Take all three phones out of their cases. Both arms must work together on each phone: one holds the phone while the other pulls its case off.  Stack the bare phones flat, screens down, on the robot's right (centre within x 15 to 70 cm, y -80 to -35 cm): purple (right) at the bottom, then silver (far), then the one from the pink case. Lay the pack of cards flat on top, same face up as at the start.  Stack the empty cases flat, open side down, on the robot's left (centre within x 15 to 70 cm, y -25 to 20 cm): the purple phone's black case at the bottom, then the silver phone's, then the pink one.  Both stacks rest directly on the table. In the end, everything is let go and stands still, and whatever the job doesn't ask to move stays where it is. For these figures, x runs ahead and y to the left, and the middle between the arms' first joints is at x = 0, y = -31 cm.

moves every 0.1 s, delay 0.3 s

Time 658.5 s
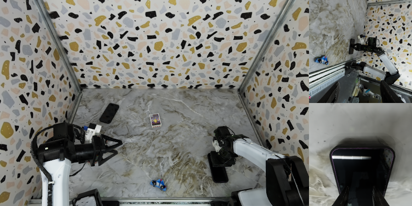C549 R582716334500600502600500500036 L468647323585540535537408516059

R501504494
R501504494
R501504494
R501504494
R501503494
R501504494
R503504494
R504504494
R506504494
R507503494
R509504494
R509504494
R509504494
R509504494498499498500
R509504494498499497500
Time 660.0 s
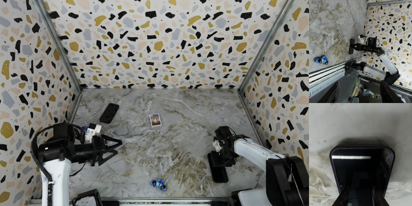C549 R582716334498600502600502500036 L468647323585540535537408516059

R509504494498500497500
R509504494498500496500
R509504494498500496500
R509504494498500496500
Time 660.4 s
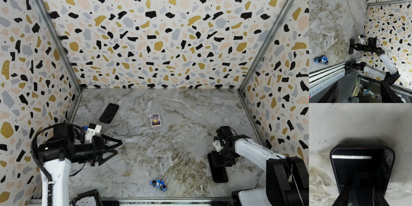C549 R582715334497600502600503501036 L468647323585540535537408516059

R509504494498500496500
R509504494498500496500
R509504494498500496500
R509504494498500496500
R509504494498500496500
R509504494498500496500
R507504494498500496500
R505504494498500496500
R503504494498500496500
R501504494498500496500
R500504494498500497500
R499504494498501497500
R498504495498501498500
R496504494497501499500
R494504494
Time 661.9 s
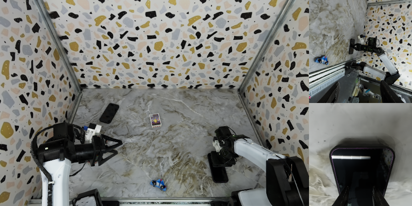C549 R582716334499600502600501501036 L468647323585540535537408516059

R492504495
R493503495
R493503495497500501500
R493503495497500502500
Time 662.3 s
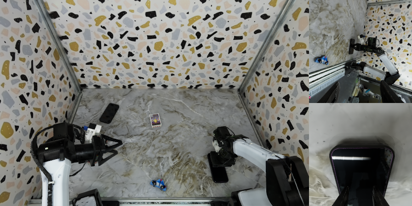C549 R582716334502600503600498500036 L468647323585540535537408516059

R493503495497500502500
R493504495497499503500
R494504495497499503500
R494503495497499503500
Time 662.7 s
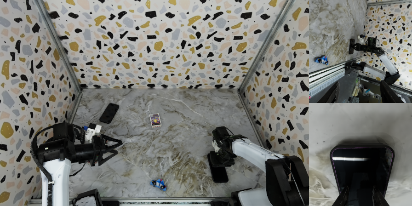C549 R582716334503600503600497499036 L468647323585540535537408516059

R494504495497499503500
R494503495497499503500
R494504495497499503500
R494504495497499503500
R494504495497499503500
R494504495497499503500
R496503495497499503500
R498504495497499503500
R499504495497499503500
R500504494497499503500
R502503494497499503500
R504503494497499502500
R505503495497498501500
R507503495
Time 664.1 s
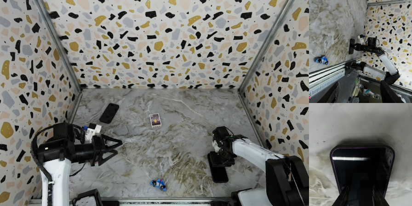C549 R582716334502600502600498499036 L468647323585540535537408516059

R509503495
R510504495
R509504495
R509504495498500498500
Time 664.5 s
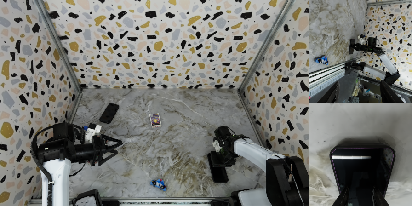C549 R582716333499600502600501500036 L468647323585540535537408516059

R509504495498500497500
R509504495498500497500
R509504495498500496500
R509504495498500496500
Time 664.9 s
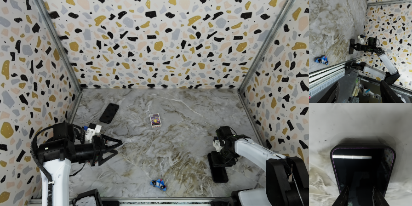C549 R582715333497600502600503501036 L468647323585540535537408516059

R509504495498500496500
R509504495498500496500
R509504495498500496500
R509504495498500496500
R509504495498500496500
R509504495498500496500
R509504495498500496500
R507504495498500496500
R506504495498500496500
R504504494498500496500
R503504495498500496500
R502504495498500496500
R501504495498500497500
R501504495498500497500
R501504495498501498500
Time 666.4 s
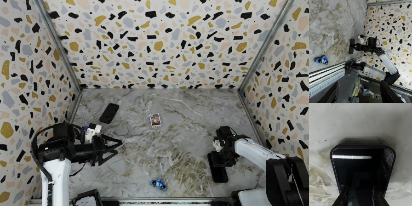C549 R582715333497600502600503500036 L468647323585540535537408516059

R502504495498501498500
R502504495
R502504495
R502504495
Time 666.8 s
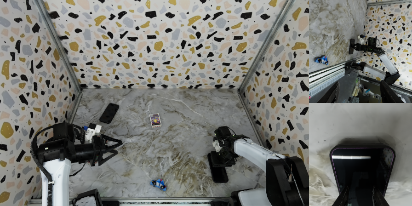C549 R582716333499600502600501500036 L468647323585540535537408516059

R502504495
R501504495
R501504495
R502504495
R502504495
R502504495
R502504495
R502504497
R502504499
R502504501
R502504503
R502504504
R501504506
R501504506
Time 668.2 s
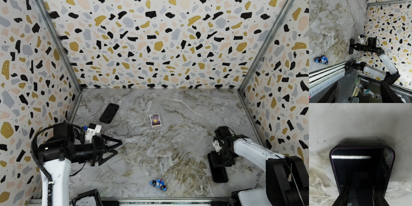C549 R582716334499600501600501500036 L468647323585540535537408516059

R501504506
R501504506
R501504506
R501504506
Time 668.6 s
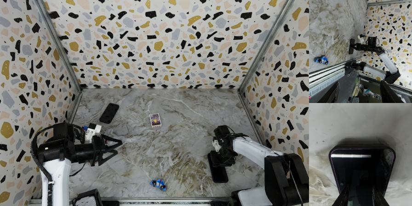C549 R582716334500600499600500500036 L468647323585540535537408516059

R501504506
R501504506
R501504506
R501504506
R500504506
R500504506
R501504506
R501504506
R501504504
R501504502
R501504500
R501504498
R501504496
R502504494
R502504493
R502504491
R502504489
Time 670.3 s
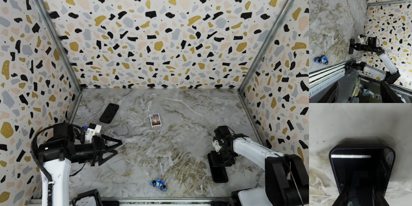C549 R582716334500600501600500500036 L468647323585540535537408516059

R502504487
R502504486497499499500
R502504484496500499500
R502504484496500499500
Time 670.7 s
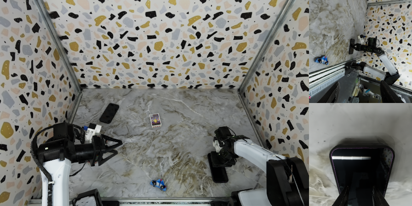C549 R582716334499600503600501500036 L468647323585540535537408516059

R502504485495499498500
R502504485494499498500
R502504485494500498500
R502504485494500499500
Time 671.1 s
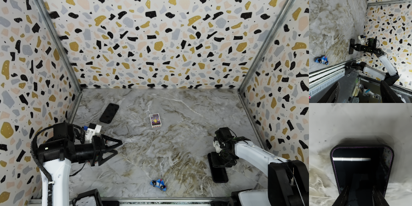C549 R582716333499600506600501500036 L468647323585540535537408516059

R502504485494500499500
R502504485494500499500
R502504485494500499500
R502504485494500499500
R502504484494500499500
R502504485494500499500
R502504485494500499500
R502504485494500499500
R502504487494500499500
R502504489494500499500
R502504490494500499500
R502504493494500499500
R501504494494500499500
R501504496494499499500
R501504496495499499500
R501504496496500499500
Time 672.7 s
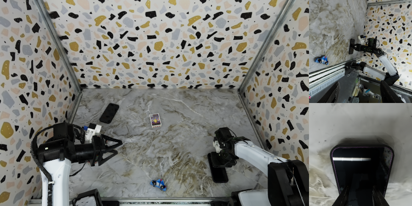C549 R582716333500600505600500500036 L468647323585540535537408516059

R501504495497499499500
R501504495497499499500
R502504495497500499500
R502504495497500499500
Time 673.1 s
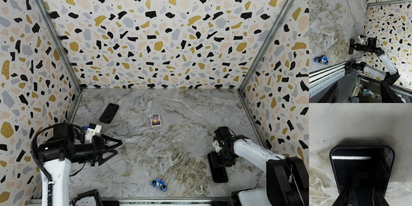C549 R582716333500600503600500500036 L468647323585540535537408516059

R502504495497500499500
R501504495497499499500
R501504495497499499500
R501504495497499499500
R502504495497500499500
R502504495497500499500
R502504495497500499500
R501502495497499499500
R501501495497499499500
R501499496
R501498497
R501498497
R501498497
R501498497
R501498497
R501498497
R501498497
R501498497
R501498497
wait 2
R500499503
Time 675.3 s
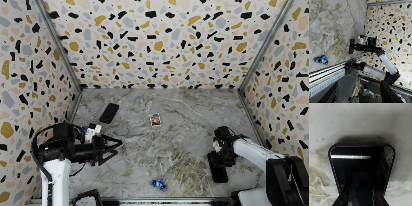C549 R582716333500600501600500500036 L468647323585540535537408516059

R499499504
R499499504
R499499504
R499500504
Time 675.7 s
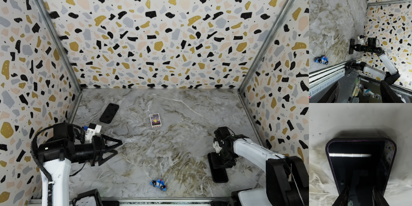C549 R582716331501600499600499500036 L468647323585540535537408516059

R499501504
R499503504
R499504504
R500504504
R500504503
R500504503
R500504503
R500504503
R500503503
R500503503
R500503503
R500503503
R500503503
R500503503
R500503503
R500503503
R500504503
R500505503
R500506503
R500507503
R500507503
R500507502
R500507503
R500507503
R500507503
R500507503
R500507503
R500507502
R500507503
R500507503
R500507503
R500507503
R500507503
R500508502
R500509503
R501510502
R501511503
R500511502
R500511502
R500511502
R500511503
R500511503
R500511503
R500511502
R500511503
R500511503
R501511503
R500511503
R500511503
R500511502
R501512503
R501514502
R500515502
R500516502
R500516502
R501516502
R500515503
R500515503
R500515503
R500515503
R500515503
R500515503
R500515503
R500515503
R500515503
R500515503
R500515503
R500513503
R500512503
R500512503
R500511502
R500510502
R500509502
R500508502
R500507502
R500507502
R500507502
R500507502
R500507502
R500507502
R500507502
R500507502
R500507502
R500507502
R500507502
R500507502
R500507502
R500507502
R500506502
R500505502
R500503502
R500502502
R500501502
R499500502
R499499503
R499498502
R499498502
R499498502
R499498502
R499498502
R499498503
R499498502
R499498502
R499498502
R499499502
R499498502
R499498502
R499498502
R499499502
R499498501
R499497500500500499500
R499497500
R499497500
R500497500
R500497500
R500497501
R499497501
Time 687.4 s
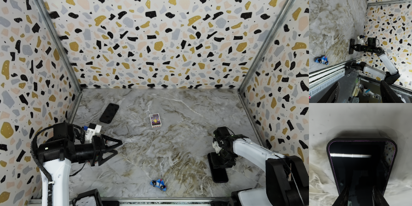C549 R582716332501600499600499501036 L468647323585540535537408516059

R499497501
R500497501
R500498501
hold
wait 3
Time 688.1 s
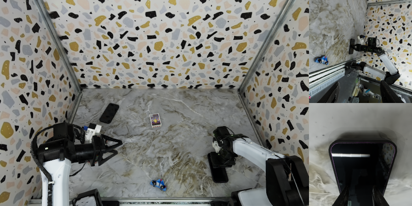C549 R582715332501600499600499501036 L468647323585540535537408516059

hold
hold
R501499500500500500510
R500499500500500500510
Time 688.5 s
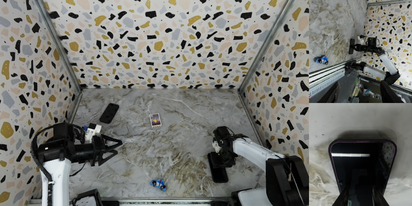C549 R582715332502600499600498501036 L468647323585540535537408516059

R500500500500500500506
hold
hold
hold
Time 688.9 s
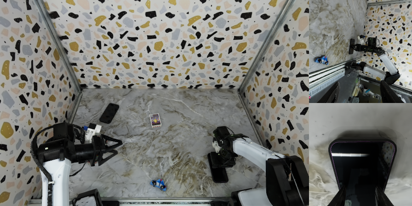C549 R582715332502600499600498501044 L468647323585540535537408516059

hold
hold
hold
hold
R501500501501500501500
R502500502502501502500
R501500502
R501500502
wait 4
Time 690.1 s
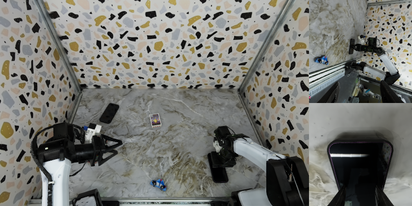C549 R582715332501600499600499500044 L468647323585540535537408516059

hold
R500502498
R500502498
R500502498
hold
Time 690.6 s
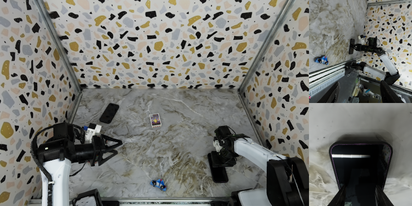C549 R582714333500600501600500500044 L468647323585540535537408516059

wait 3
R502500499
R504500499
R506500500
R507499500
R505499500
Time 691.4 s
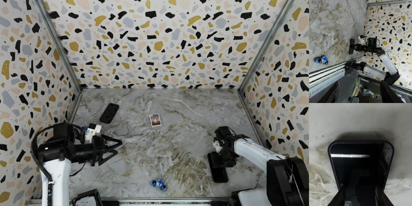C549 R582715332500600500600500500044 L468647323585540535537408516059

R502499500
hold
hold
hold
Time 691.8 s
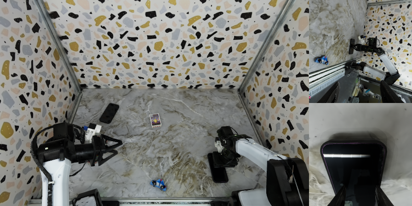C549 R584715332500600500600500499044 L468647323585540535537408516059

R501501499
R501503499
R500504500
R500505500
R501505501
R501507501
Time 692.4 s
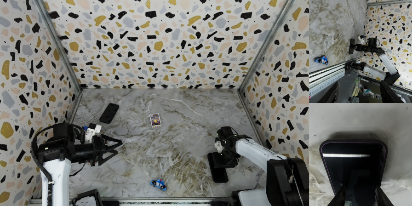C549 R584715332500600500600500500044 L468647323585540535537408516059

R501509501
R501511501
R501510501
R501510501
R501510501
R501510501
R501510501
R501510501
R501510501
R501510501
R501510501
R501510501
R501510501
R501510501
R501510501
R501510501500500499511
R501510501500500499511
R501510501500500499507
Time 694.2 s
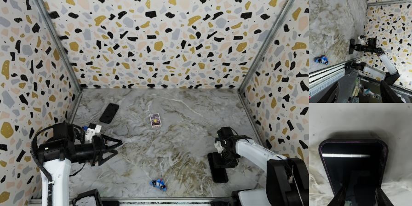C549 R584716332500600500600500500044 L468647323585540535537408516059

R501510500
R502510500
R502510500
R502510500
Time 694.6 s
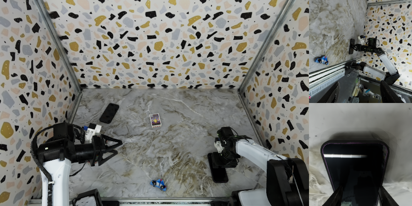C549 R584716332499600501600501500054 L468647323585540535537408516059

R502510500
R502510500
R502510500
R502510500
R502510500
R502510500
R502510500
R502510500
R502510500
R502510500
R502510500
R502510500
R502510500499500498507
R502510500499500498507
R503510500499500498505
R504511500
R504510500
R504511500499500497500
R504511500499500497500
